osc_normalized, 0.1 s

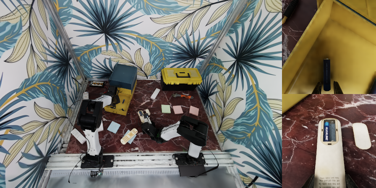R 262 -15 15, 75 25 -61, 33 -95 2, 43. L 454 241 30, 47 2 -88, 26 -96 12, 18. Camera -113 76 901, 60 -6 -80, -3 -100 5

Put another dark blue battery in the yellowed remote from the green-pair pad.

[0.000, 0.000, 0.000, 0.000, 0.000, 0.000, 1.00, -0.008, -0.001, -0.014, 0.000, 0.005, -0.001, 0.62]
